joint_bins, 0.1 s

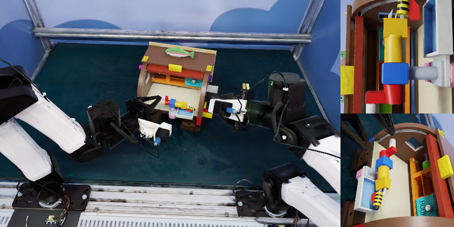R joints 22 27 25 -19 -31 -64, 184 -138 203, 55 77 -33, 65 -14 75, 28. L joints -57 84 12 68 -16 86, 231 26 143, 74 -67 -8, -9 1 -100, 50. Camera -296 -34 686, 67 3 -74, 4 -100 0

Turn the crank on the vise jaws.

128 128 128 128 128 128 74 127 128 129 126 126 128 133
